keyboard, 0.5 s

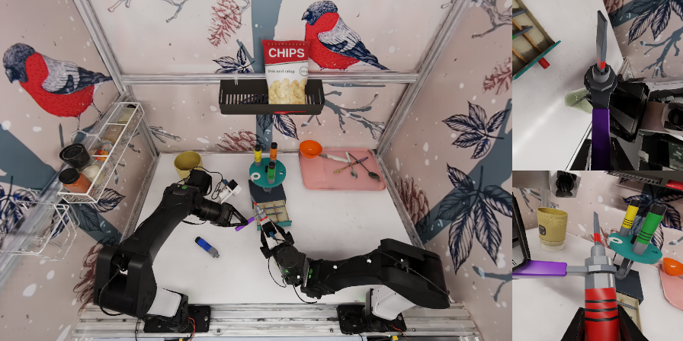R 33 714 373, -39 13 91, 88 -24 41, 26. L -44 679 363, 86 50 -9, 42 -80 -43, 15. Camera 885, 0 76 65, 100 0 0

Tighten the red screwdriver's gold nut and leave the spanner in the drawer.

R> k9 q11 j12 x26 L> a2 f4 w2 i2 e3 l3 x15
